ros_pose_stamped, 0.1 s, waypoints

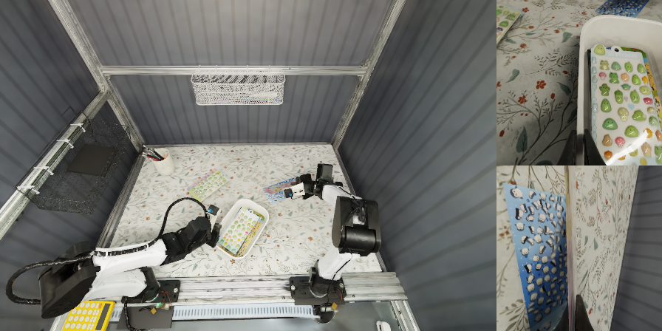R 408 -272 82, 58 49 -65, 65 20 73, 2. L 217 68 65, 61 -45 -65, -53 -84 10, 6. Camera -126 -47 876, 64 -1 -77, -2 -100 0
right_pose: {position: {x: 0.4083, y: -0.2719, z: 0.0822}, orientation: {x: 0.490, y: 0.765, z: 0.399, w: 0.127}}
right_gripper: {position: 0.0022}
left_pose: {position: {x: 0.2166, y: 0.0685, z: 0.0655}, orientation: {x: 0.879, y: -0.231, z: 0.388, w: 0.157}}
left_gripper: {position: 0.0064}

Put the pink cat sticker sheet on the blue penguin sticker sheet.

right_pose: {position: {x: 0.4378, y: -0.2794, z: 0.0597}, orientation: {x: 0.470, y: 0.771, z: 0.411, w: 0.123}}
right_gripper: {position: 0.0000}
left_pose: {position: {x: 0.2162, y: 0.0696, z: 0.0652}, orientation: {x: 0.880, y: -0.227, z: 0.387, w: 0.155}}
left_gripper: {position: 0.0000}
